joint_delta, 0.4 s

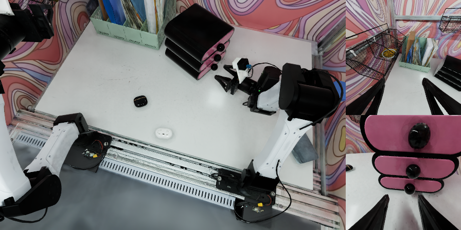R joints 3 125 44 62 -62 -19, 406 -137 56, 40 90 -14, 91 -40 4, 55. L joints 26 35 68 -50 11 3, 198 362 387, 93 23 -27, 24 -97 0, 72. Camera -96 -66 696, 38 10 -92, 28 -96 0

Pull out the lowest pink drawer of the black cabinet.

R481559490596519555499
